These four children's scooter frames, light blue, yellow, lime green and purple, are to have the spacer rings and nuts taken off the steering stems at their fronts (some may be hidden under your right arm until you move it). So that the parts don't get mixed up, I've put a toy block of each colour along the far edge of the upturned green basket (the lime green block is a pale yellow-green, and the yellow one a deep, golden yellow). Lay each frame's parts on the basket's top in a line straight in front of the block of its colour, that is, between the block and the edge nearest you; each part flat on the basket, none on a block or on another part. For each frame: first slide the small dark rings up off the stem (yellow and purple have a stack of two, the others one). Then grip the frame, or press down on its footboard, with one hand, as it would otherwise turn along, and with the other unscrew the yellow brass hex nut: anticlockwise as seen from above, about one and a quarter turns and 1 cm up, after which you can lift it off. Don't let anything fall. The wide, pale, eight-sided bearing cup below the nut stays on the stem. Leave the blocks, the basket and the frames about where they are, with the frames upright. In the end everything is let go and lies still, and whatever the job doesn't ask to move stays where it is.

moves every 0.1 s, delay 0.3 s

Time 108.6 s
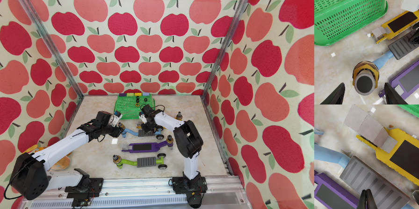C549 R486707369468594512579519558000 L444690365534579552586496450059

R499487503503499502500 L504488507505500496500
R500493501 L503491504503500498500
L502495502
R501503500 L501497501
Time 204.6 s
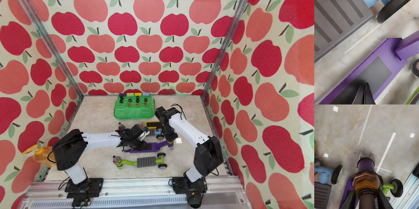C549 R526689345513599500538495408030 L486715345545588516575472440000

R499501499486396500490 L465541480490498518500
R499501500485387500490 L465541480490498518500
R498500500484378500490 L465541480490499519500
R498500500483369500490 L465541480491499519500
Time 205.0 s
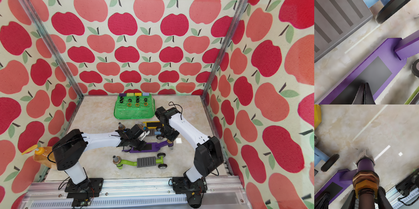C549 R527689345514599500579489440030 L486715345545588516575472440000

R497500499481360500490 L465541480490498519500
R497500499480351500490 L464541480490498519500
R497500499479341500490 L464541480490498519500
R497500499477332500490 L464541480490498519500
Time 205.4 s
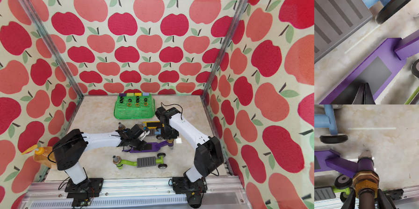C549 R527689346514599501598486511030 L486715345545588516575472440000

R497500498478341500490 L464541480490499519500
R497501498479350500490 L464541480490499519500
R496501498482371500490 L464541480490498519500
R496501497484392501490 L464541480490498519500
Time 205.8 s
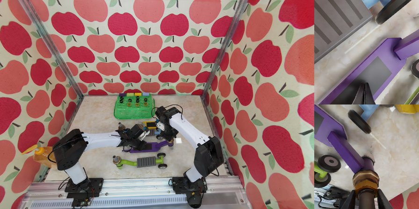C549 R527689346514599501565490575030 L486715345545588516575472440000

R496501497487413501490 L464541480490498519500
R496502497489434501490 L464541480490498519500
R496502496492455501490 L464541480490498519500
R496502496494473502490 L464541480491499519500
